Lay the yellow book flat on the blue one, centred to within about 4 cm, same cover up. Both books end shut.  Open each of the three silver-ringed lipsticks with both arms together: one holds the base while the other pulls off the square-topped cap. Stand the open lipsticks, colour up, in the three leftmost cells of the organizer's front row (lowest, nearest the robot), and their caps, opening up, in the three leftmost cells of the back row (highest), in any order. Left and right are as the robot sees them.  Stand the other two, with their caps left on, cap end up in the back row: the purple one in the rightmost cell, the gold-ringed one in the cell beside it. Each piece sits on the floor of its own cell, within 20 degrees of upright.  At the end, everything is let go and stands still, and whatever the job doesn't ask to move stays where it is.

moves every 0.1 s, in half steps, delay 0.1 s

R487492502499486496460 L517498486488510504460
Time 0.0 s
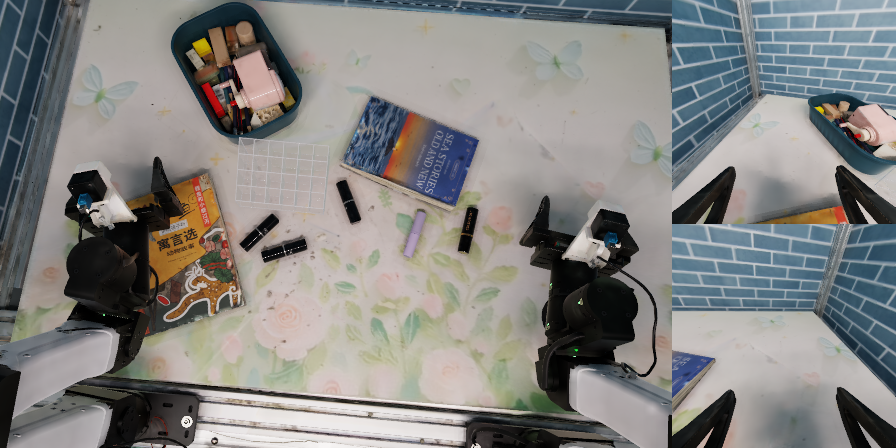C577 R594666295529519594596491472089 L427663313482516597598499519089

R472484505500470493460 L532494473476520507460
R459476507500458490472 L546492461468528510472
R454468508501450487492 L552510456456532514492
R447472508500446486495 L554534455445534519500
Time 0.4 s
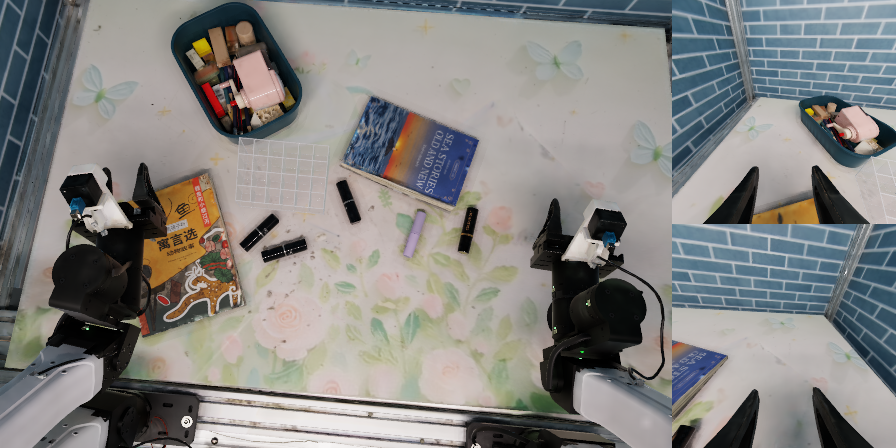C577 R591664296518519597598489484045 L431656309489518598599500511044

R444474510498444487500 L553540453440534519500
R440470512500442486500 L551540450440534519500
R440464515500442486500 L551538447442534521500
R440464512501442484500 L551536447443534520500
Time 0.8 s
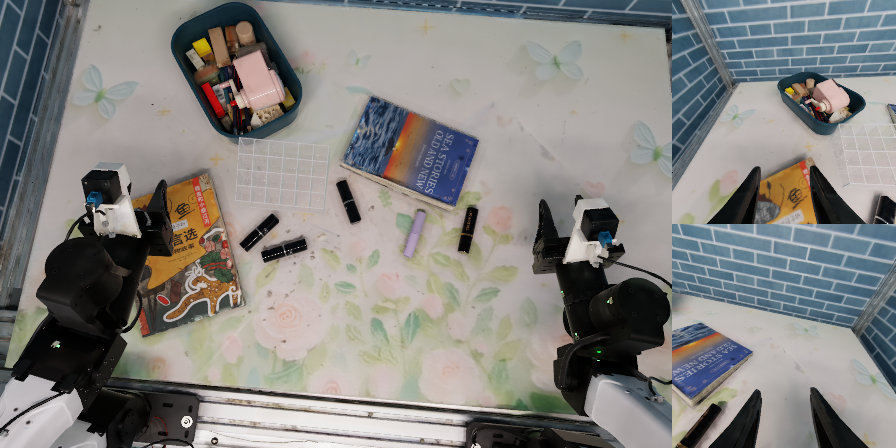C577 R585661296494520598598484509042 L440657303503538592600507494042

R440466508500442486500 L548530447448534519500
R440470505500442486500 L547524448451534517500
R442470504500442486500 L548522450454534518500
R443468503501442487500 L547522452454534518500
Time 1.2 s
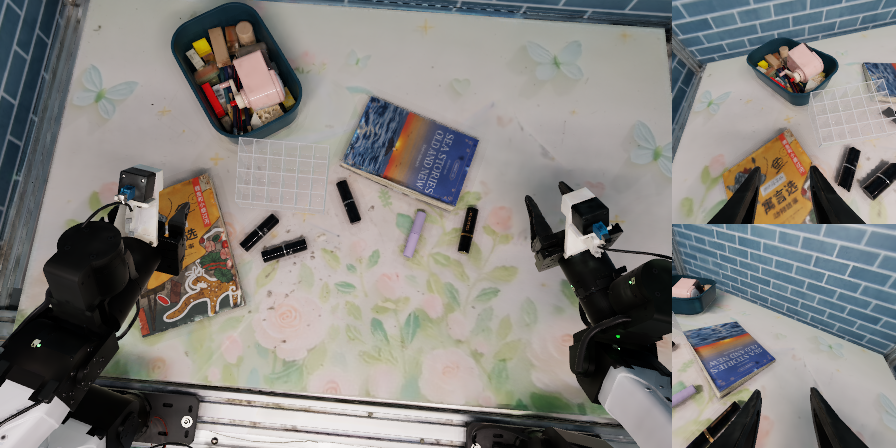C577 R577657298470521593591479535042 L448660296514559579596511475042

R445468502501442487500 L548522454454534518500
R443472498499442488500 L545522456455534516500
R442478497496442488500 L545522456456534514500
R457492494496456491500 L530516467470524509500
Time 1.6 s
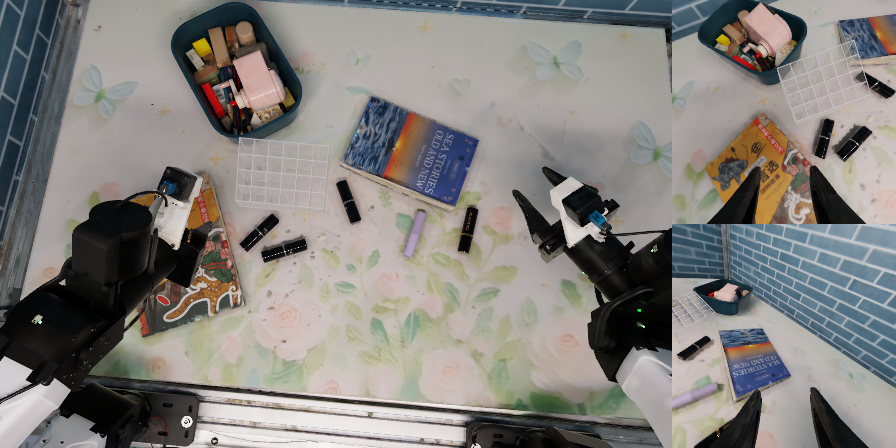C577 R570651300448522582577472557042 L455663291520576561590511457042

R460494491495460493500 L527512469472524509500
R463496489495462493500 L527508472476522507500
R464490494497464495500 L531504478476522507500
R474488494498472497500 L522500482483516504500
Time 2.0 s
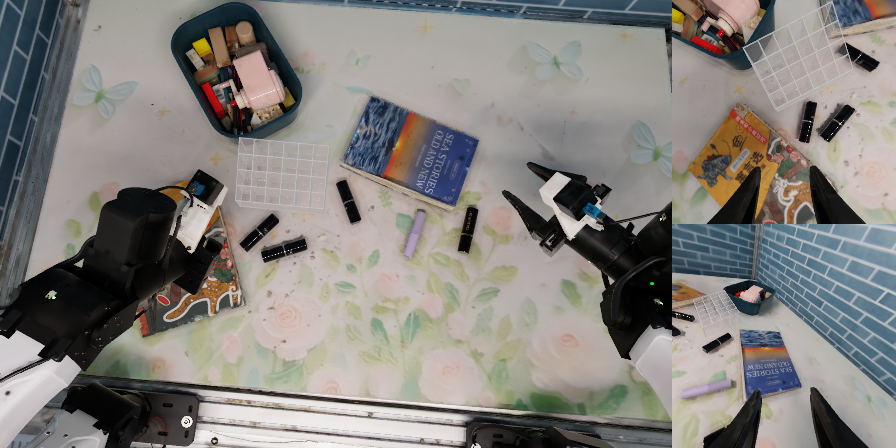C577 R566649301435526571565470570042 L460666286523585547584507446042

R474492491498476497500 L520498484486516505500
R474494491496476498500 L517498483486514505500
R472490495498476497500 L520498486486514505500
R473488497499476498500 L518498487486514505500
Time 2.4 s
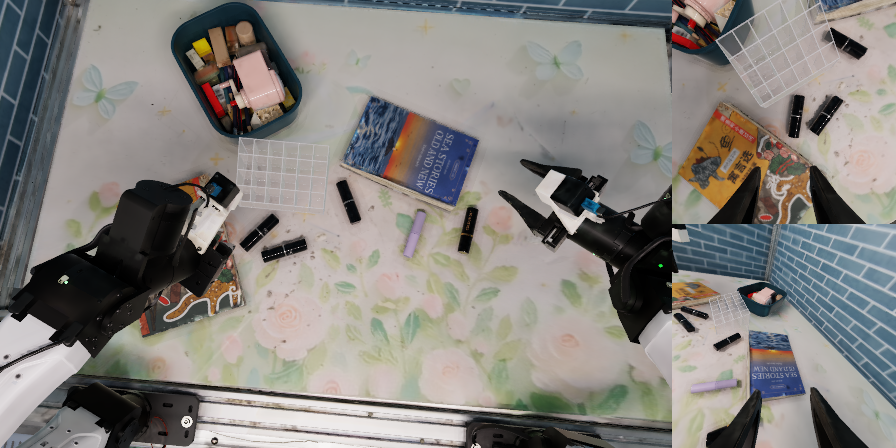C577 R563648301429528564557469576042 L463667284524589539580505440042

R474488494499476498500 L518498487486514505500
R475490493497476500500 L518498487486514505500
R480490492497482500500 L515496490490510502500
R482492491498486501500 L509494492494508502500
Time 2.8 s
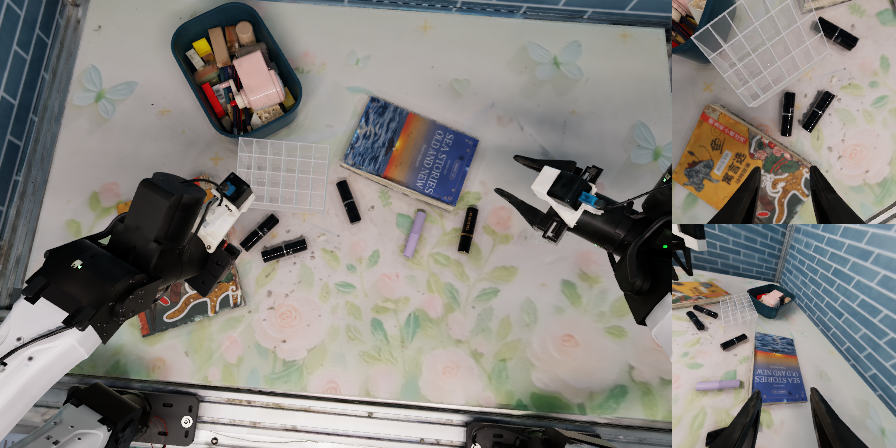C577 R561647301424530558549468581042 L465668283523592532577503436042

R486494490498490501500 L504494492496506501500
R488494494500492503500 L504492495
R489492495500494503500 L503492498
R491490497500494503500 L504492499
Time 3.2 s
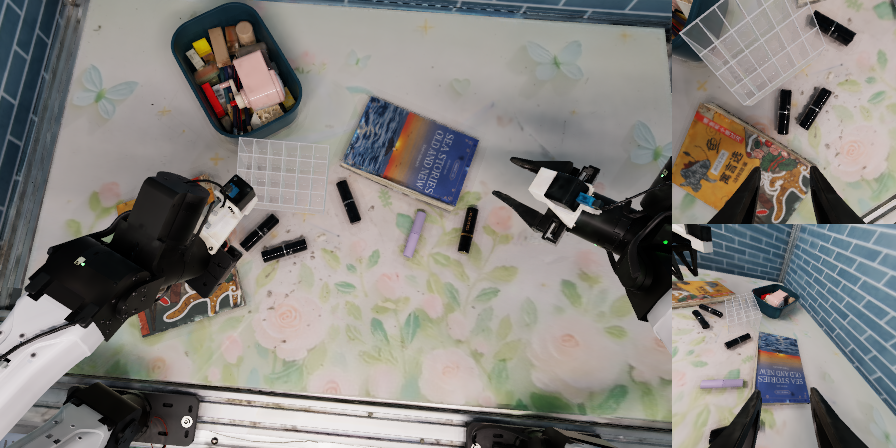C577 R561647301423530556547468582042 L465668282524593530576502435042

R492490499 L504492499
R494492499
R497498500
hold
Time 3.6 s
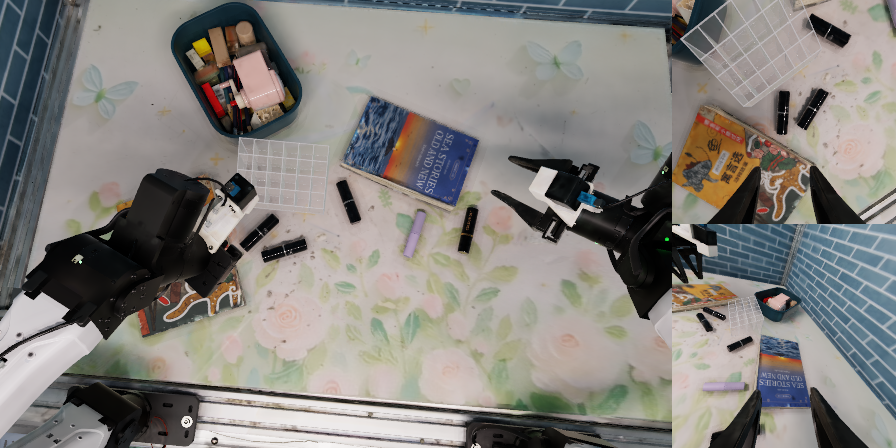C577 R560646300421530554546469583042 L466667282524593529575501434042

hold
hold
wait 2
R480498502503494500500 L504522517496504505500
R463498503503488500500 L509540530491508508500
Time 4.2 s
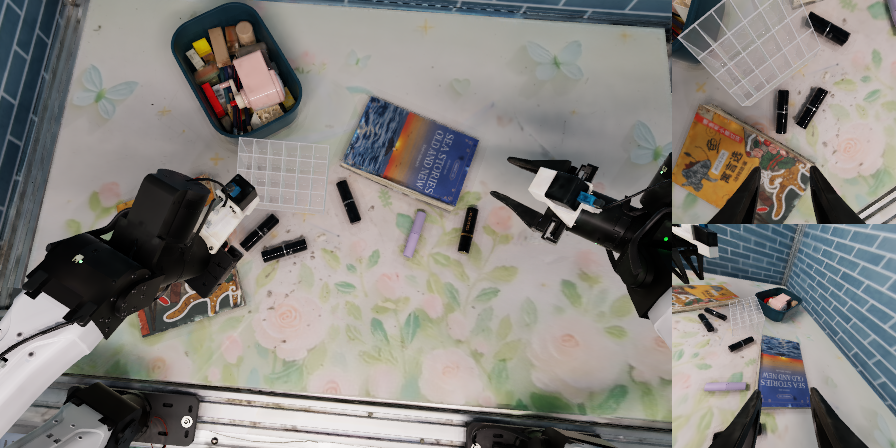C577 R559646300421530554545469584042 L466667282524593528574501433042

R455496505503484500500 L509550538491510511500
R470494506503490500500 L506532530496506505500
R479494505504492499500 L503522522503504500500
R482496503503494500500 L501518519
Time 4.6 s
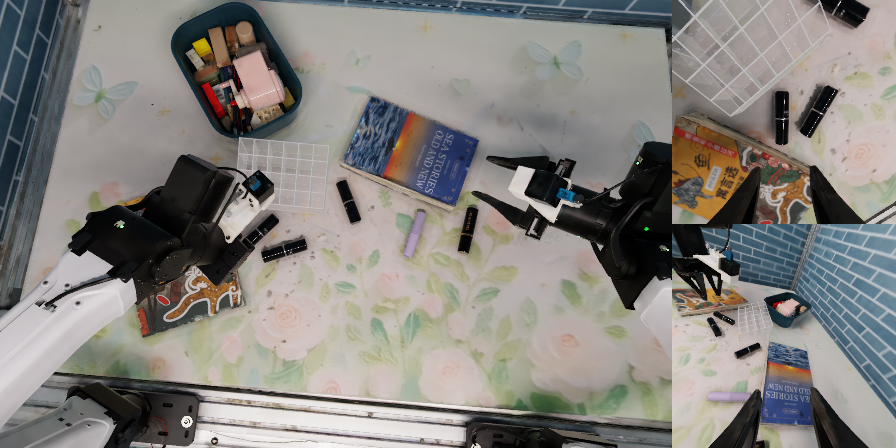C577 R553646301417529547539469587042 L467675284519596520571500429042

R479496505503492500500 L499526516503500500500
R481496504503494500500 L497532509
R485496503503494500500 L492534503
R488496504 L491534501
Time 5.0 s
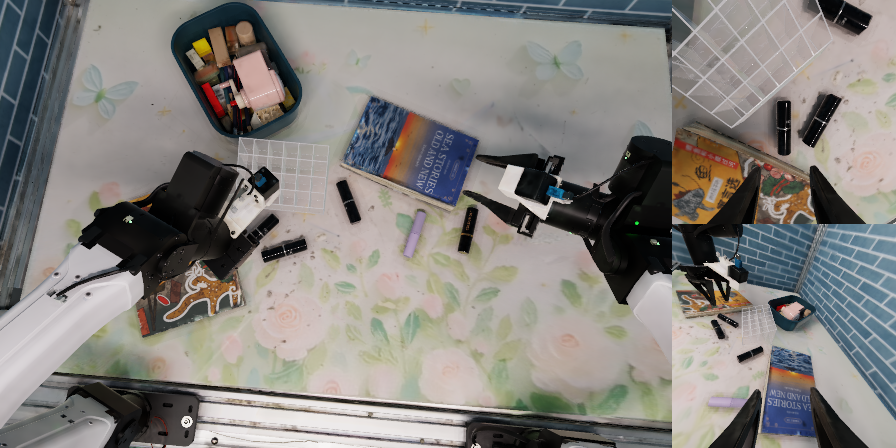C577 R549646301415529544536469588042 L469677287520595522570501429042

R489496505503496498500 L490534500500500503500
R488496504503496498500 L490534500
R490496502 L490532500
R494500502 L489524498
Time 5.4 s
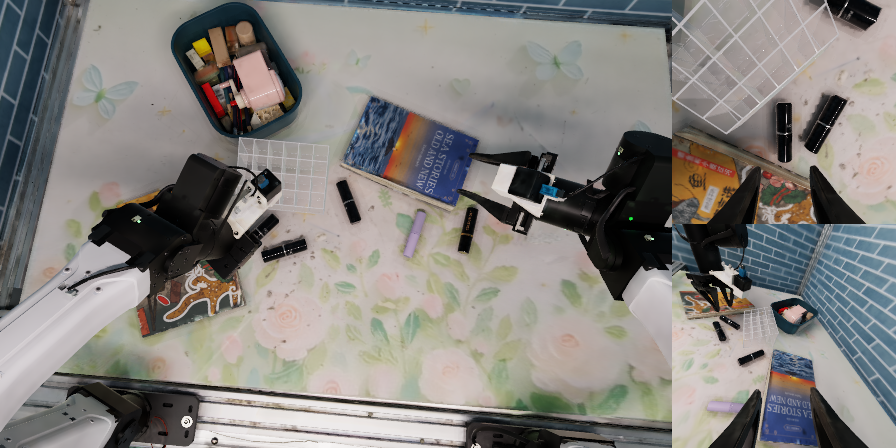C577 R547645301414529542533468589042 L469680287520596522569501428042

L489520498
L488516496
R502502503 L487516495
R502502503 L487518495
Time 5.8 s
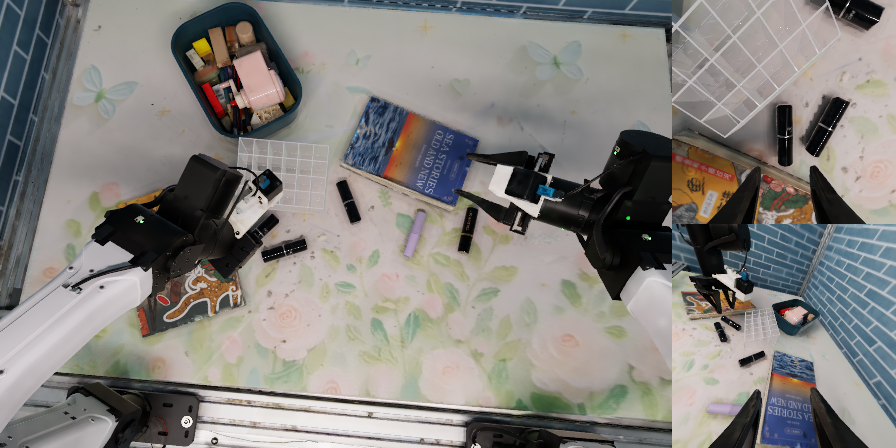C577 R546645301414529541532468589042 L469680288521595522569502428042

R502502503 L485518493
R502502503 L488514496
R502502503 L492508499
R502502503 L497502502
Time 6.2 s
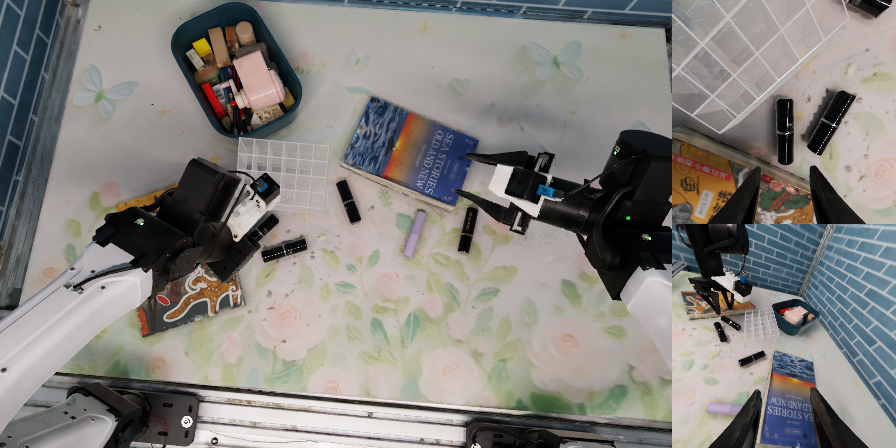C577 R546645301414529542532468589042 L468682287520596521570501428042

hold
hold
hold
hold
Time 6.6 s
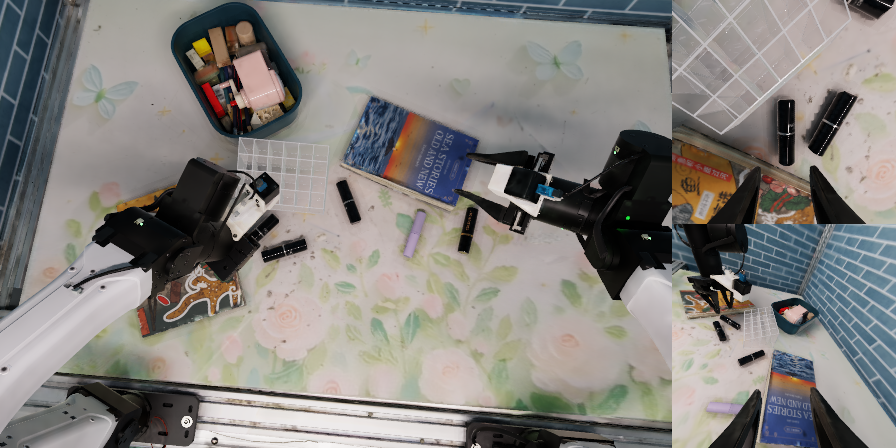C577 R547646301414529542533468589042 L468682287520596521570502428042

L505512504490500510493
L512524506481502518493
L514528510477502523500
L514518510482500520500
L509510503485500517500
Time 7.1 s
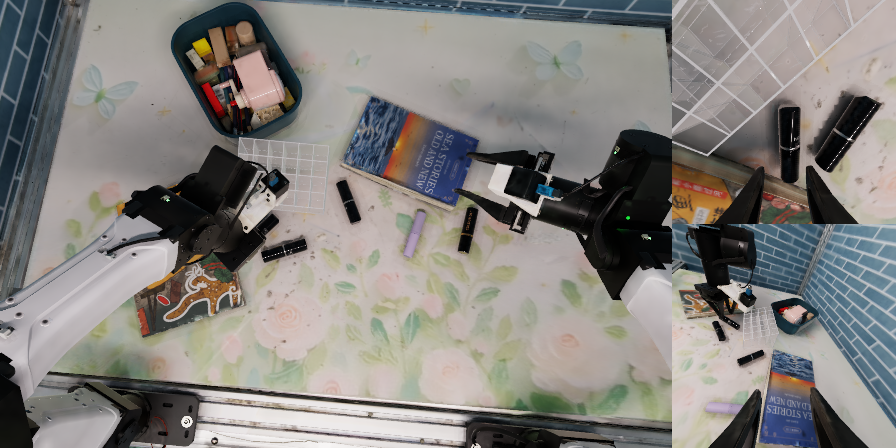C577 R547645301414529542533468589042 L469688289512598513569501428036

L506504498488498514500
L505504497491498511500
L503506493491498508500
L503508493493498507500
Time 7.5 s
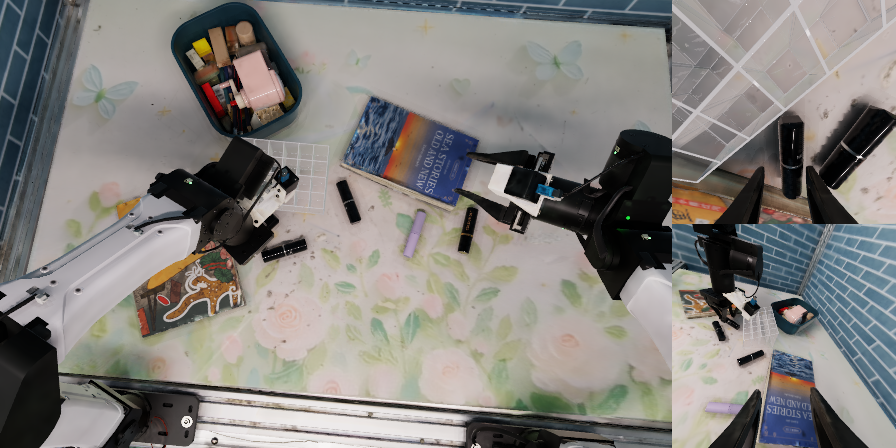C577 R547645301414529542533468589042 L469690290506600507569501427036

L505508497493498507500
L506504498496498505500
L507496500
L507492500
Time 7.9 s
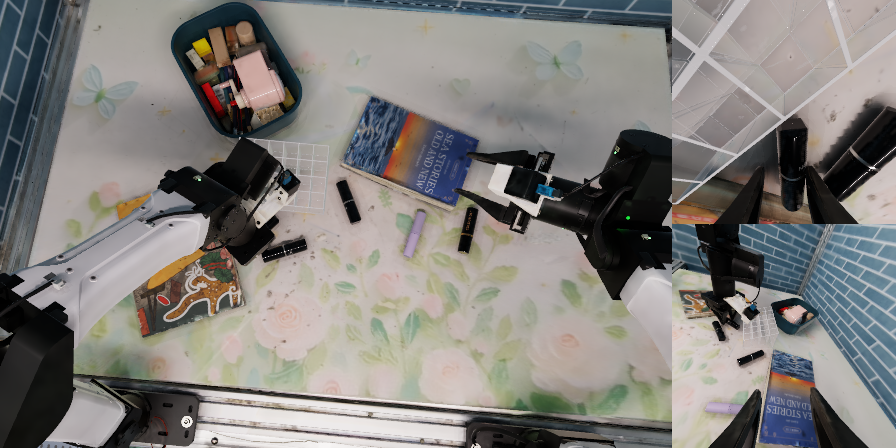C577 R547645301414529542533468589042 L469693289503600505569501427036

L509492499
L509492499
L509492499
L506494498
L502496499
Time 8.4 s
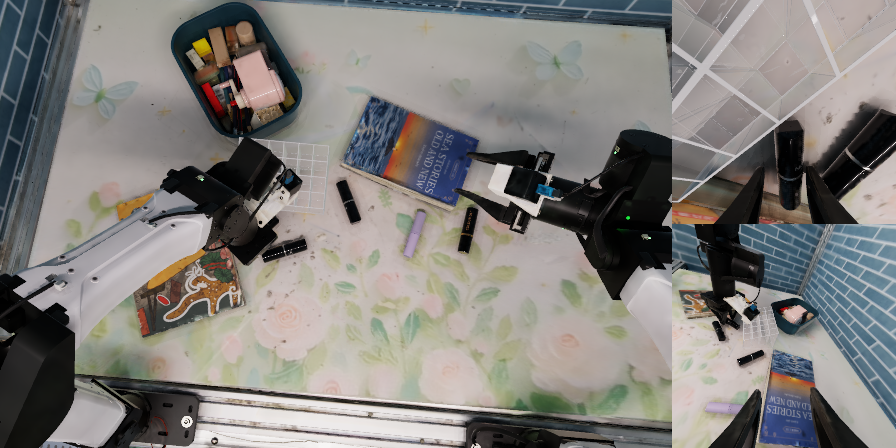C577 R547645301414529542533468589042 L469692289503600505569502428036

hold
hold
hold
hold
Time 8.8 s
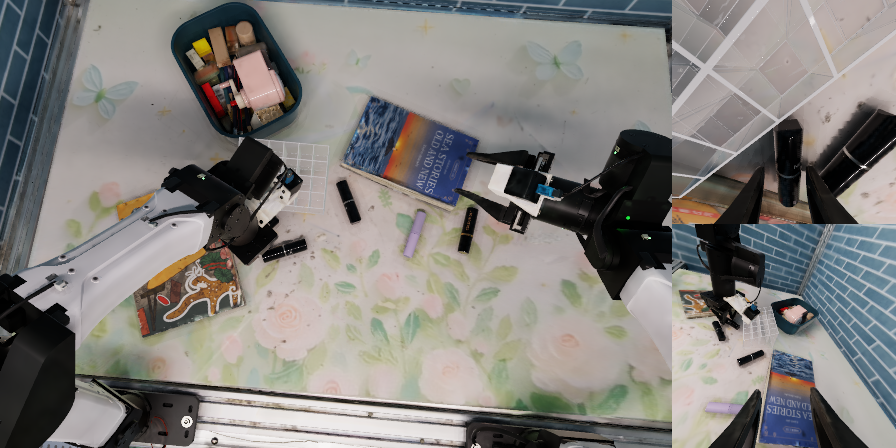C577 R547645301414529542533468589042 L469692289502600504569501428036

hold
R500500500498498501516 L500500500500500500494
R500500500498498501516 L500500500500500500494
R500500500500498500509 L500500500500500500488
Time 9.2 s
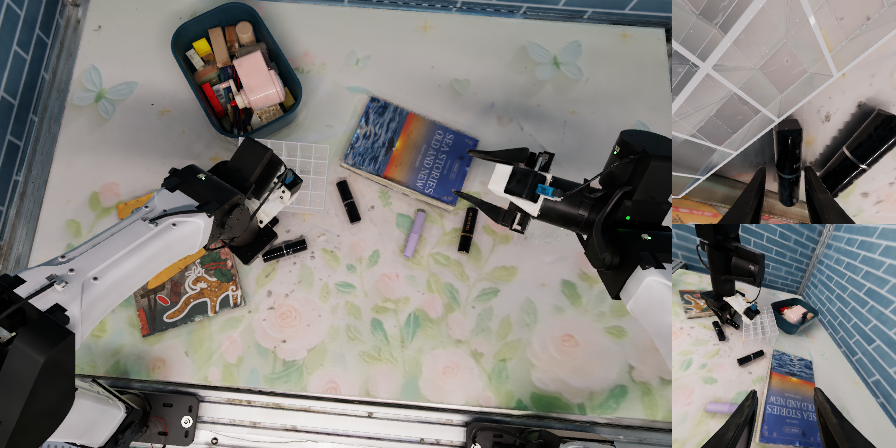C577 R547646302414529542533468589053 L469692289502600504569501428032

L500500500500500500488
R500498497 L500500500500500500488
R500498497 L500500500500500500489
R499498498 L500500500500500500489
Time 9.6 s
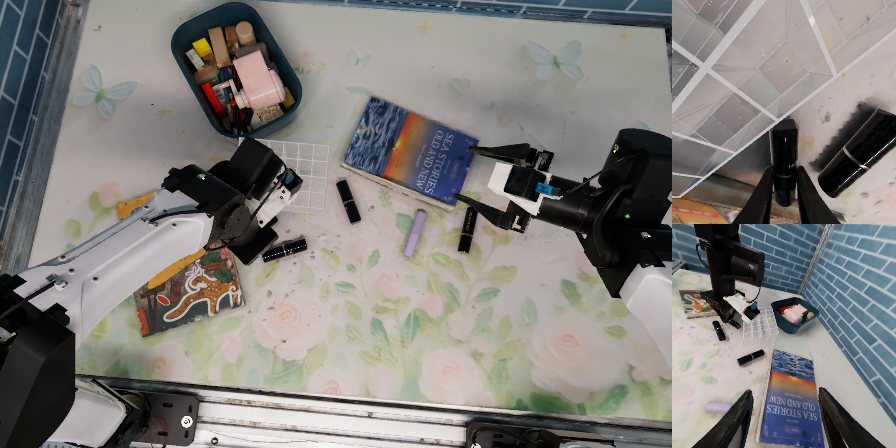C577 R547646302414530542532468589057 L469692289502600504569501428020

R498498497 L500500500500500500494
L500500500500500500494
L501470502507500493494
L503440500512500486504
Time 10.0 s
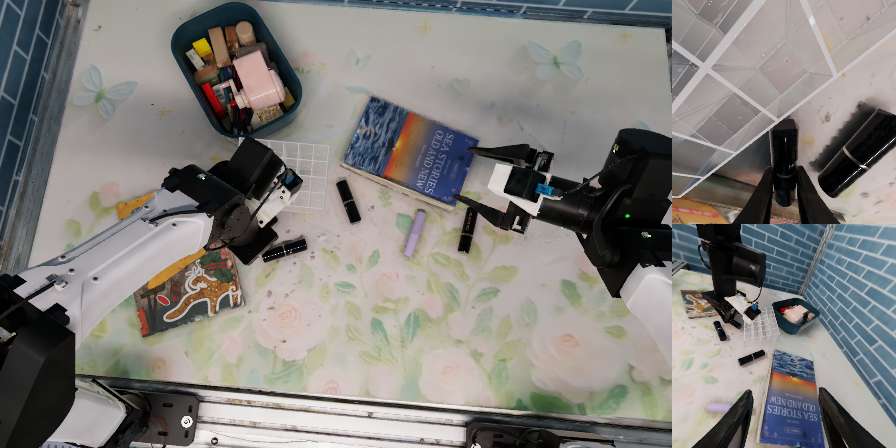C577 R547646301414530541532468589057 L469692289502600504569501428019

L503412500520498479500
R491498501511496502500 L512398499518494466500
R482500503523492501500 L520404494510490459500
R475502503532488500500 L524432488497486453500
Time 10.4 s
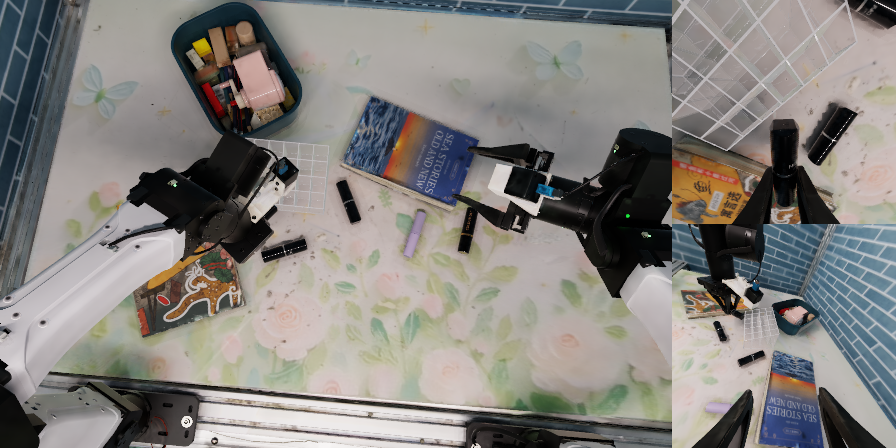C577 R546645302414528542531466589057 L471679291512598514570502429019

R467510498536484499500 L530450487489484452500
R467510498538482498500 L538458491486482449500
R468508500540482499500 L543460492485480447500
R468506500540482499500 L547458497486480444500
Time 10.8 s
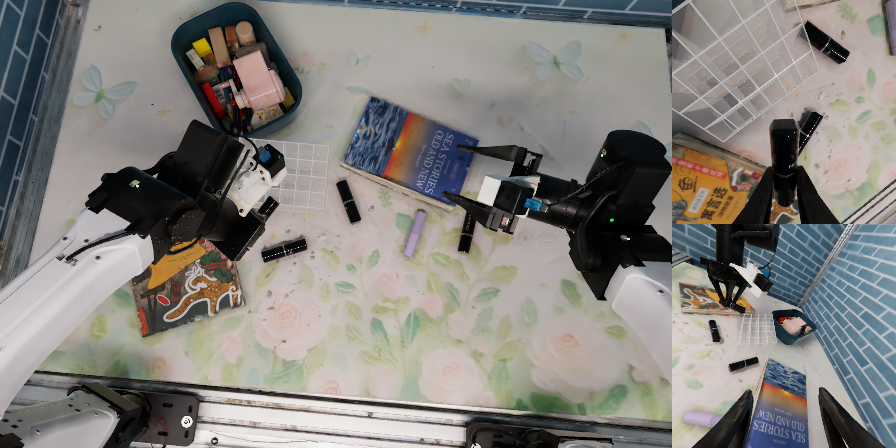C577 R542645302410522539525452584057 L475672289530595511575484436019

R467506498540484499500 L548458499486480441500
R467506498540484499500 L548460499486480441500
R469506497542484500500 L549458500486480441500
R469508497543484499500 L550454502488480440500
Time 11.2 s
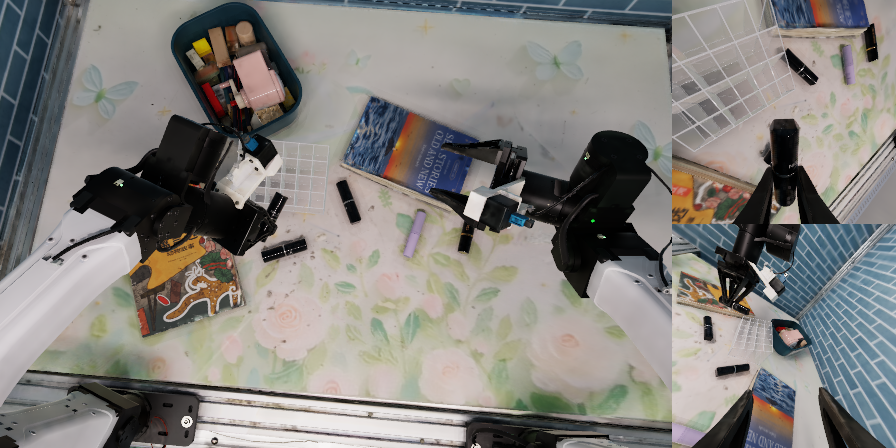C577 R538645303407515534518436575057 L481669289550586507575461447019

R469508497543484499500 L551452506488480440500
R468506496542484498500 L549450507491480441500
R468504496542484498500 L549446507491482441500
R469504497543484499500 L549444507492482440500
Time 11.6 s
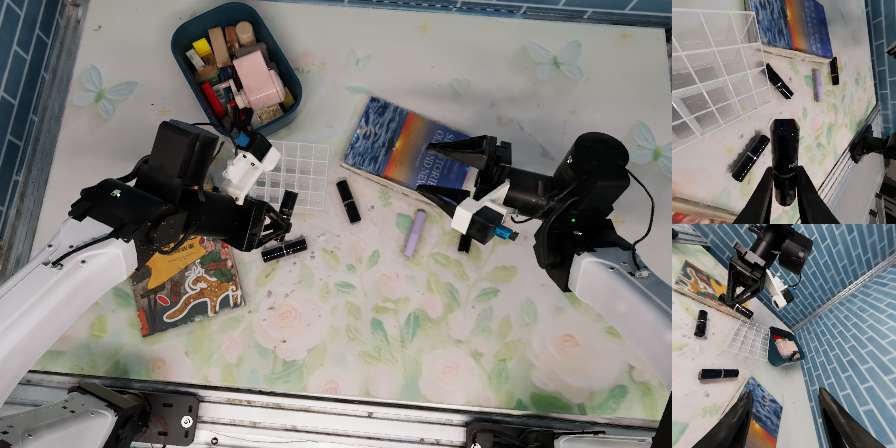C577 R533646303404509528511423563057 L487666288567574506570440461019

R470504499543484499500 L549440507492482440500
R470500502543486499500 L548438510492482440500
R470494502546486500500 L547434511494482439500
R468492503546486500500 L547430511495482437500
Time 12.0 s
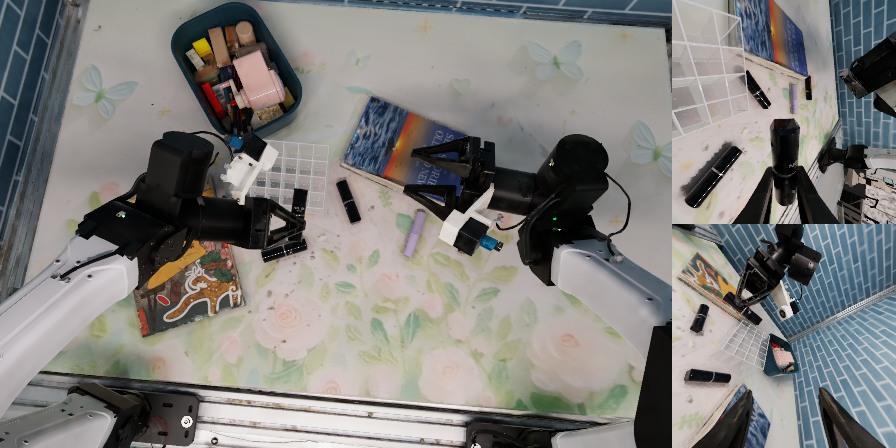C577 R529648303402505521506413549057 L493664288581558509558422476019

R469496504546486500500 L547426508497482439500
R468498503543486499500 L547420508498484438500
R467498501543486499500 L548416510500484437500
R460498499543486499500 L544420511500482437500
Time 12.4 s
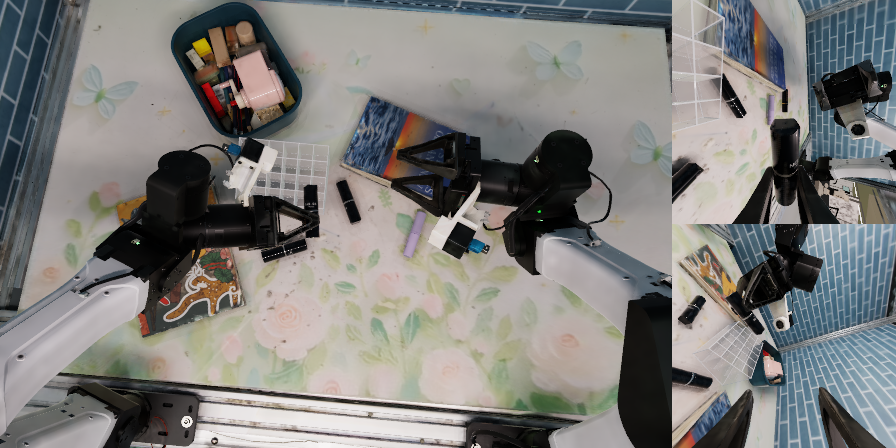C577 R524647303401501511502404528057 L500659289592536517538408491019

R456500496542486500500 L540426509498482441500
R467502498530492501500 L526434509504486453500
R471504496523496501500 L517432510509488460500
R474502498518498502500 L508436509512490468500
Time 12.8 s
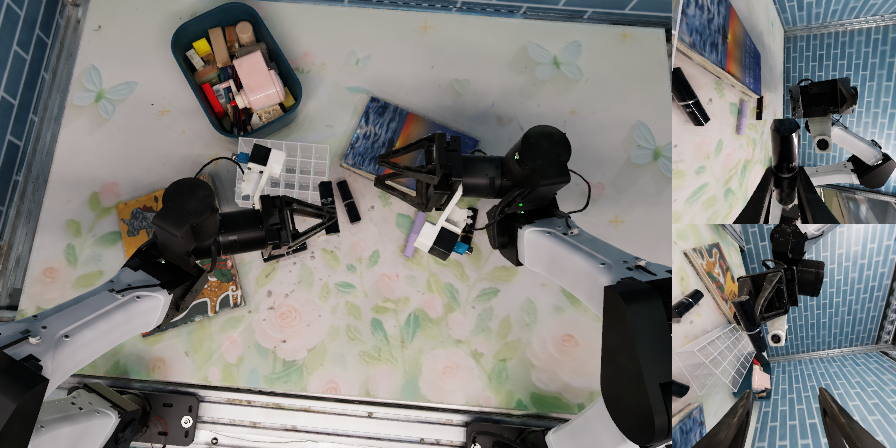C577 R519647302400500504501401513057 L505655290596520521521402500019

R472502498517500500500 L507450503509492472500
R473504499514500500500 L503460498508494477500
R477504502512502499500 L502468496508494480500
R478506503510502500500 L502468496509494482500
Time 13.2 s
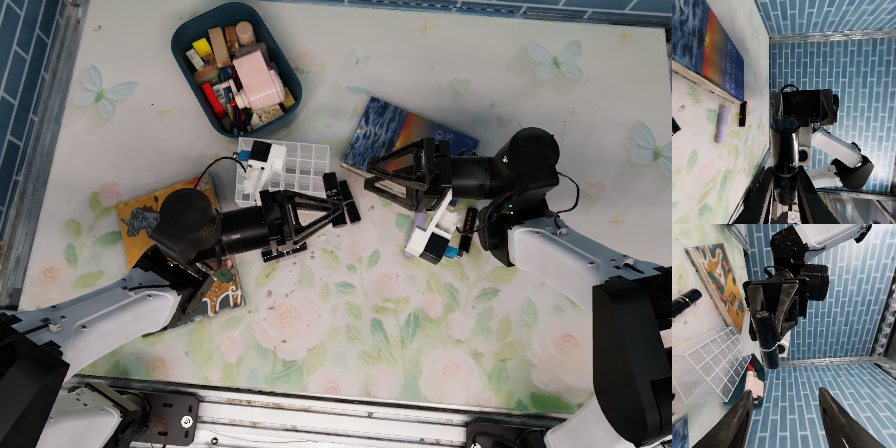C577 R515646301400499500501400505057 L507651291596511525510401502019

R478508503507502500500 L502470496507494483500
R479510505 L501472494507496483500
R486508507 L498474494508496487500
R490508510500506500500 L495478493509498489500
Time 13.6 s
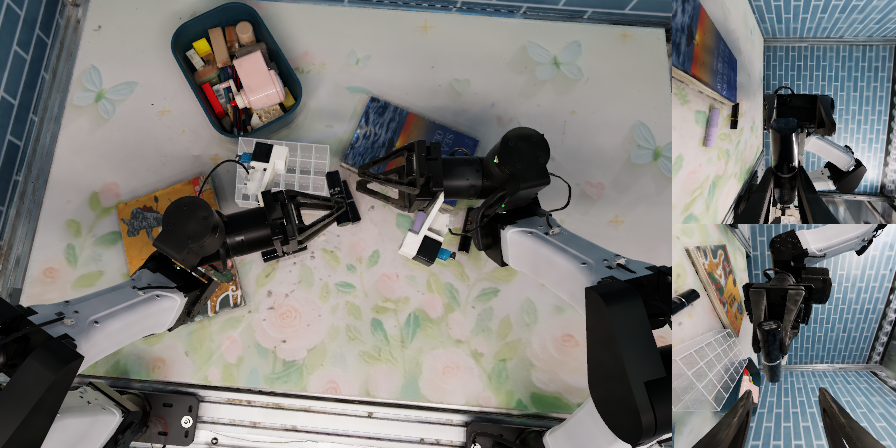C577 R512646299400499497501400500057 L509650292596506527505400504019

R494508512500506500500 L493478493511498492500
R495510511500506500500 L493480493511498492500
R495510511498508501500 L493484493511500495500
R494510509497508500500 L495482493511500495500
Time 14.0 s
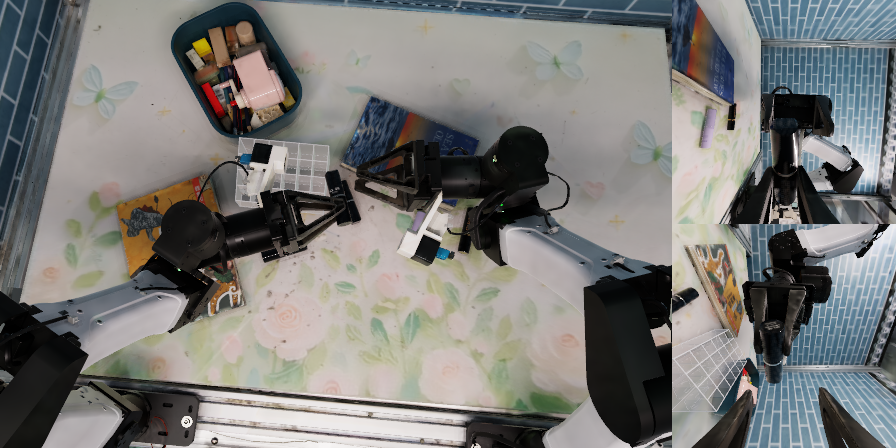C577 R512646300400499497501400499057 L508649291596504528503400504019

R496508508497506500500 L498482497509500496500
R496504505 L498486497508500497500
R500504503 L499490498
R501504502 L499492498
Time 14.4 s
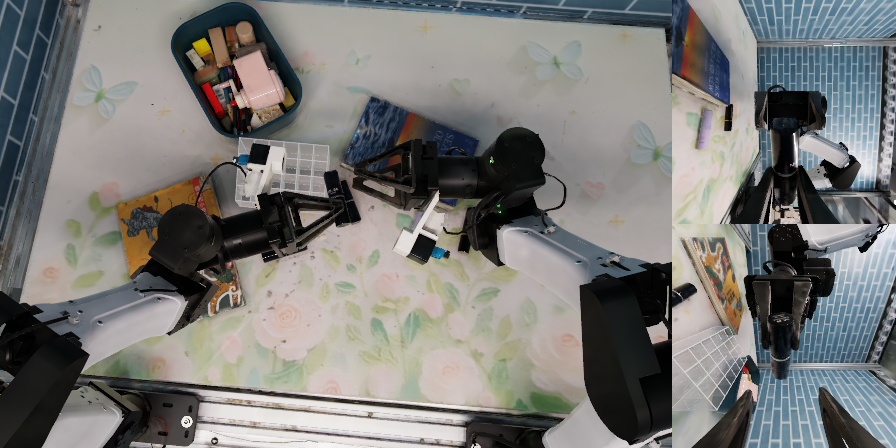C577 R511646301400499500501400499057 L508648291596502528501400501019

R500504500 L500494500
R500504497 L500496500
R500504497
R500504497
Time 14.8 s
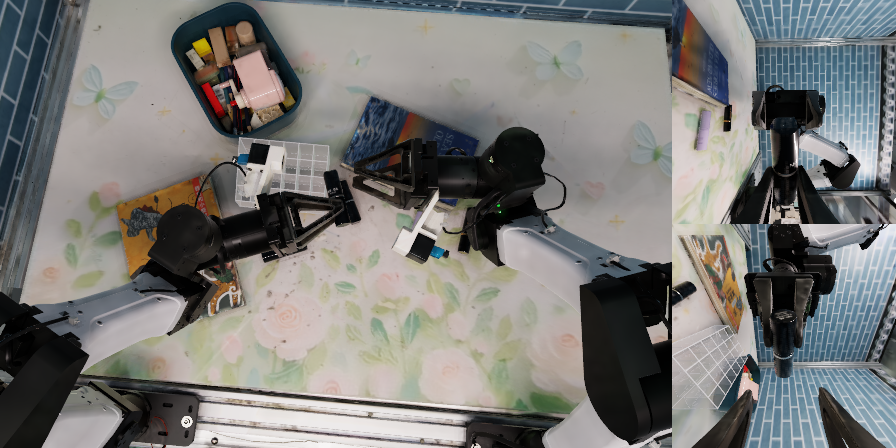C577 R511647301400499500501400500057 L508647291596501528501400500019

hold
hold
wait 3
R485500493500500500495
R473498489500500500495
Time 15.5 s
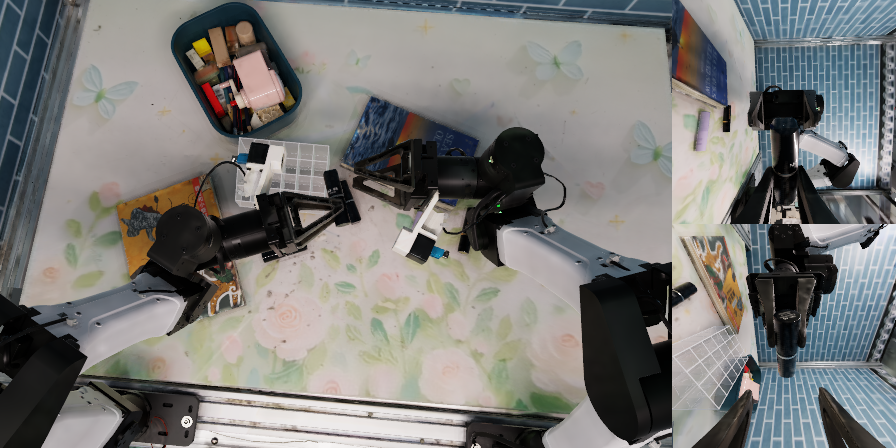C577 R511647301400499500501400500057 L508647291596501528501400499019

R468498488500500500495
R477496494501502502495
R486494500503504500495
R488492501503504500495
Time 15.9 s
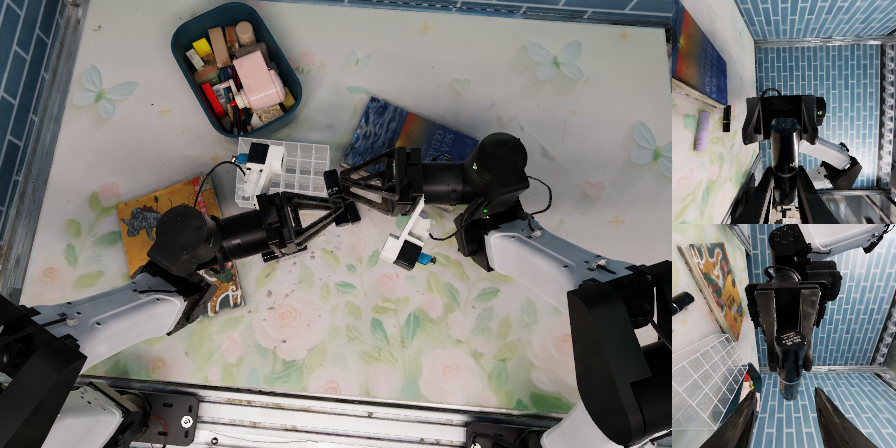C577 R506648298400500499500400501049 L508647291596501528501400499019

R484492499503502500495
R482490498503502500495
R482490498503502500495
R484488499503502500495
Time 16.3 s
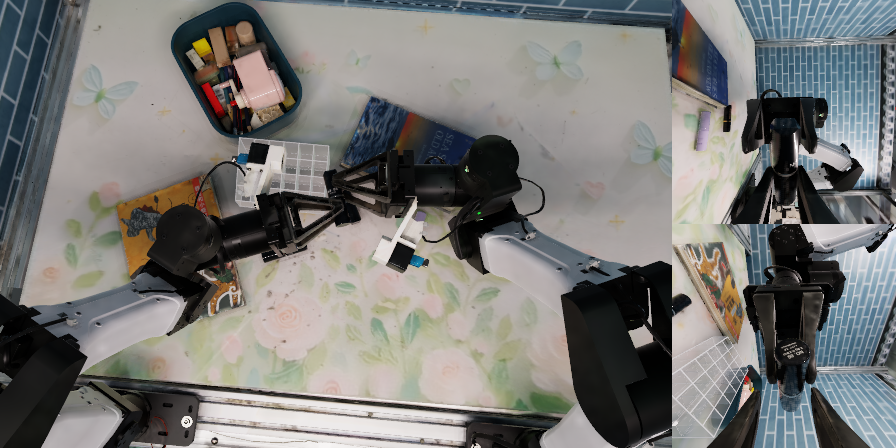C577 R504648298400500499500400502043 L508647291596501528501400499019

R488488501504502502495
R495486503504502502495
R499486506504504502495
R501486504504504502495
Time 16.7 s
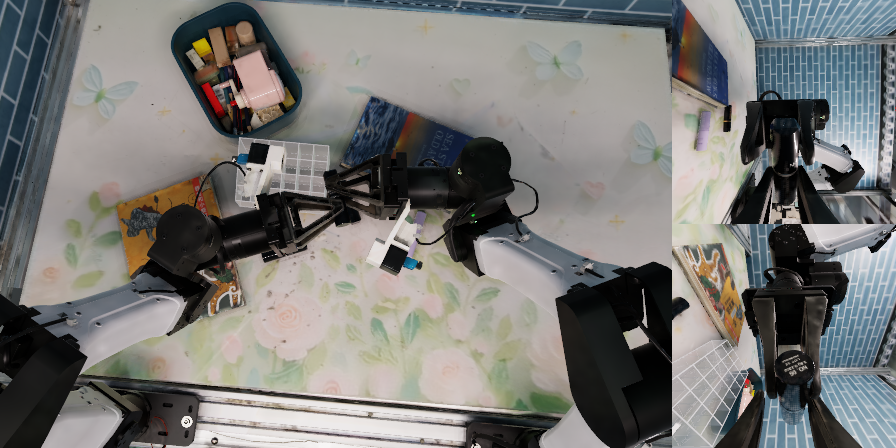C577 R502648297400500499500400502036 L508647291596501528501400499019

R501486504504502502495
R500486503504502502495
R500486503504502502495
R500488503504500502495
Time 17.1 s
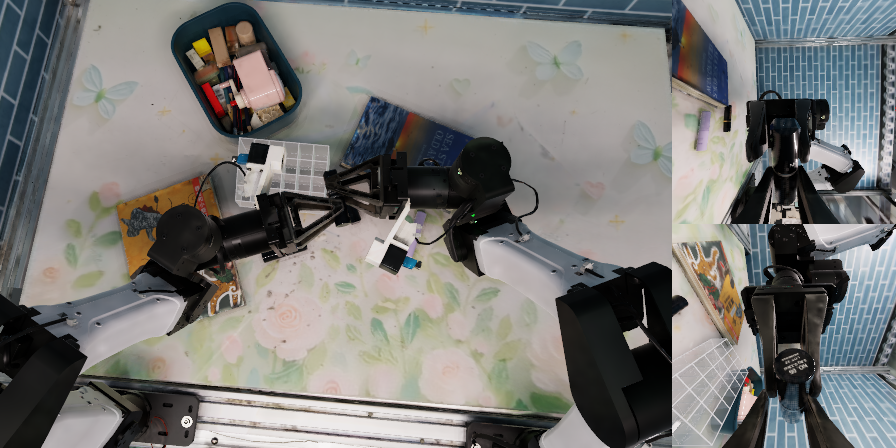C577 R502648298400500500500400502029 L508647291596501528501400499019

R500488500504500502495
R500490500503500500495
R500492500503500500495
R500494500503500500495
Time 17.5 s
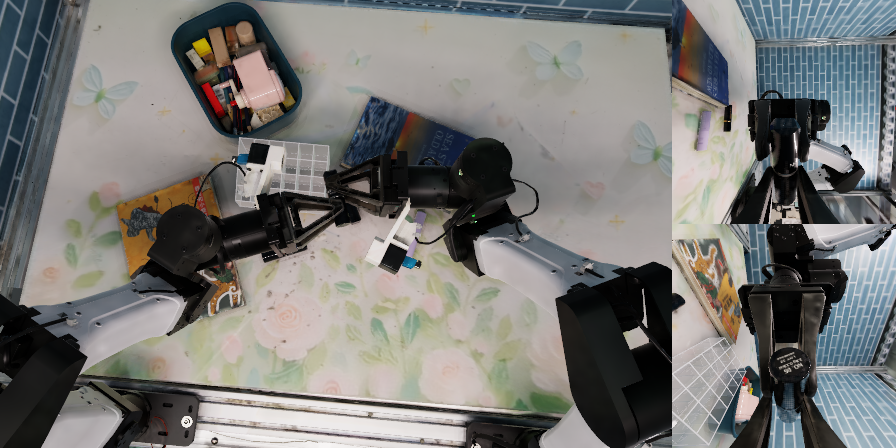C577 R502647298400499500501400501022 L508647291596501528502400500019

R500494500503500500495
R500494500503500500495
R500494500503500500495
R500494500503500500495
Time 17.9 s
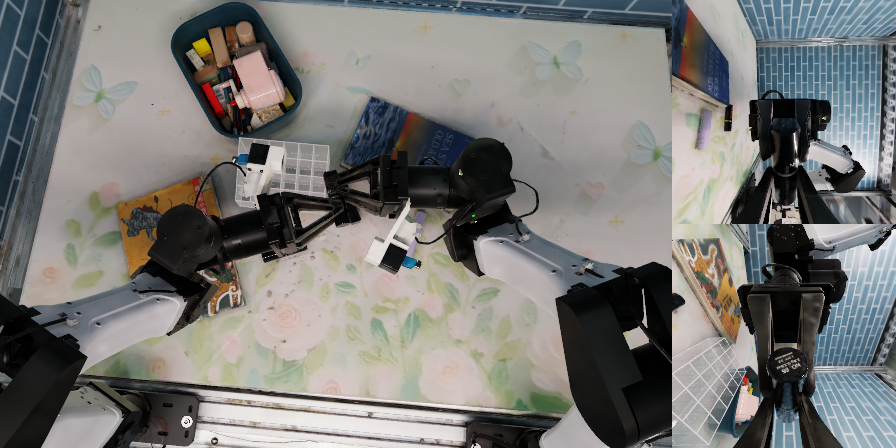C577 R502647298400499500501400501020 L508647291596502528502400500019

R500494500503500500508
R500494500
R500494500
R500496500
